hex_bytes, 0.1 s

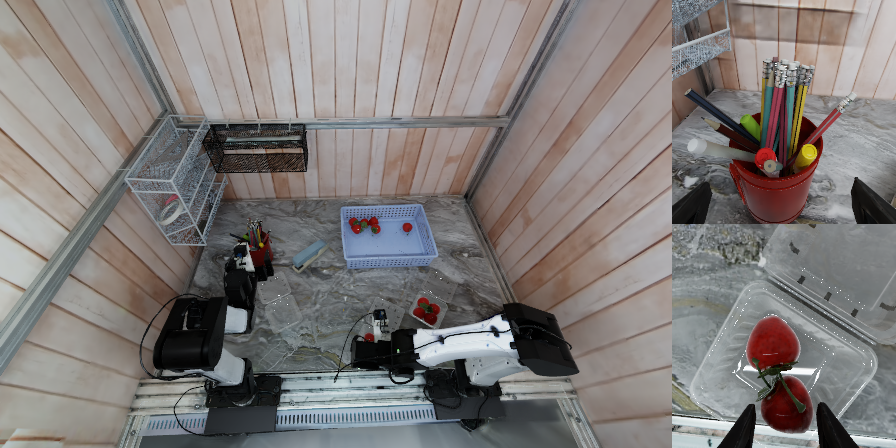R 116 853 211, -10 94 32, 99 8 8, 43. L -282 770 492, -10 17 98, 99 -4 10, 94. Camera 900, 0 78 63, 100 1 0

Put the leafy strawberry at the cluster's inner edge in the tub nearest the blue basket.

8C980176B80A8047F26C9800800800800800800000
